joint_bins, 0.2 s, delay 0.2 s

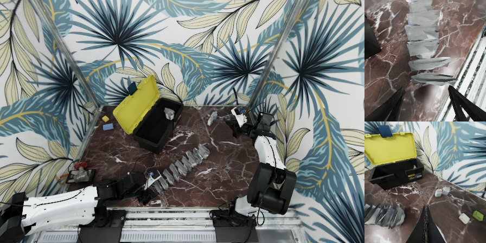R joints -20 85 61 -16 -54 -35, 401 -301 235, 69 62 -38, 67 -74 0, 0. L joints -65 53 25 -24 -7 -8, 124 80 91, 36 -51 -78, -83 -56 -1, 82. Camera -118 -58 894, 62 -1 -78, -1 -100 0

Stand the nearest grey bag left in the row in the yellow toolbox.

128 128 128 128 128 128 0 129 136 127 136 128 128 227
